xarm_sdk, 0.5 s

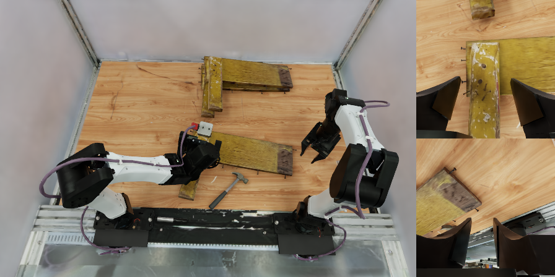R 217 -332 100, -2 1 -100, -66 -75 1, 37. L 249 53 84, 87 -13 -48, -20 -97 -9, 85. Camera -179 6 934, 48 2 -88, 3 -100 -1
right.set_servo_cartesian([216.7, -332.0, 100.4, 179.7, 1.0, -41.6])
right.set_gripper_position(366)
left.set_servo_cartesian([249.2, 52.5, 83.7, -169.0, -60.9, -21.4])
left.set_gripper_position(843)

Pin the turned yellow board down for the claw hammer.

right.set_servo_cartesian([216.7, -332.0, 100.3, 179.6, 1.0, -41.6])
right.set_gripper_position(360)
left.set_servo_cartesian([250.1, 52.6, 41.2, -167.6, -60.1, -22.5])
left.set_gripper_position(842)
